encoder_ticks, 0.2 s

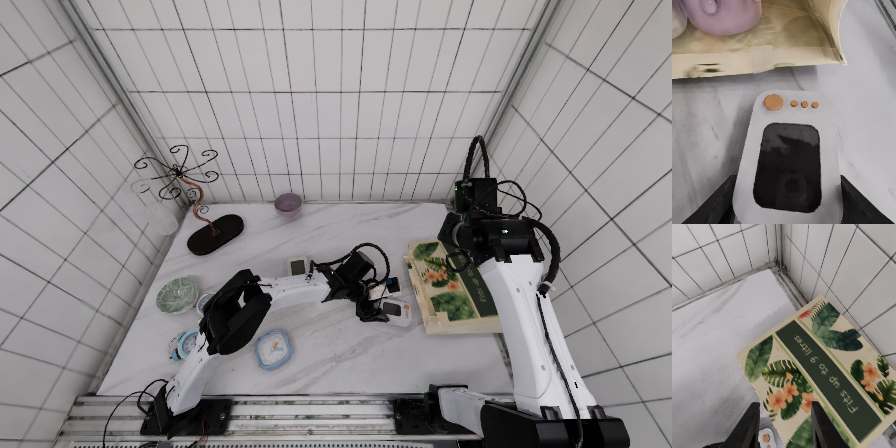R joints 1 76 90 -64 21 23, 329 -363 314, 60 -35 -72, -50 -86 0, 36. L joints -54 134 96 -14 34 25, 259 -205 40, -15 -75 -65, -99 8 14, 65. Camera -54 -59 800, 65 0 -76, 0 -100 0
2055,2911,3072,1320,2284,2312,36,1434,3572,3140,1887,2431,2333,65

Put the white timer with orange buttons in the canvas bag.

2055,2911,3072,1320,2284,2312,36,1431,3576,3190,1890,2426,2315,43
